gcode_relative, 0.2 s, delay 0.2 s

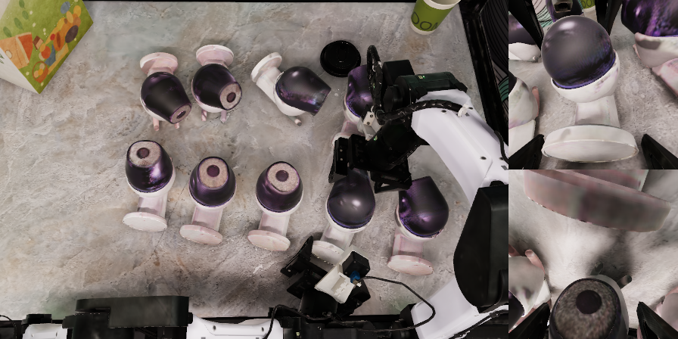R 270 -225 77, -18 25 -95, -14 -96 -22, 87. L 143 -178 44, 85 -34 -41, -46 -85 -24, 93. Camera -1 -21 828, 37 -3 -93, -1 -100 2

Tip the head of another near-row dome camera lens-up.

T1 G91 G1 X0.1 Y0.4 Z0.0 A0.0 B0.0 C0.0 S85.7
T2 G91 G1 X0.5 Y0.2 Z0.1 A0.0 B0.0 C0.0 S93.8
